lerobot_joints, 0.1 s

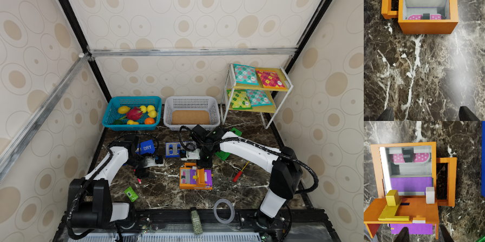R joints 49 101 83 -64 -8 -39, 220 -25 126, -3 21 -98, 100 -4 -4, 32. L joints -3 76 47 -61 35 90, 199 198 102, -3 -57 -82, -100 4 1, 65. Camera -122 65 875, 64 0 -77, 0 -100 0
{"right_j1.pos": 48.5, "right_j2.pos": 100.8, "right_j3.pos": 82.8, "right_j4.pos": -63.6, "right_j5.pos": -8.5, "right_j6.pos": -39.3, "right_grip.pos": 34, "left_j1.pos": -2.8, "left_j2.pos": 75.8, "left_j3.pos": 47.0, "left_j4.pos": -60.7, "left_j5.pos": 34.9, "left_j6.pos": 89.6, "left_grip.pos": 69}

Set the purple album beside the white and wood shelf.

{"right_j1.pos": 40.6, "right_j2.pos": 86.0, "right_j3.pos": 65.1, "right_j4.pos": -54.4, "right_j5.pos": -15.4, "right_j6.pos": -45.2, "right_grip.pos": 73, "left_j1.pos": -2.8, "left_j2.pos": 75.8, "left_j3.pos": 47.0, "left_j4.pos": -60.7, "left_j5.pos": 34.9, "left_j6.pos": 89.6, "left_grip.pos": 71}
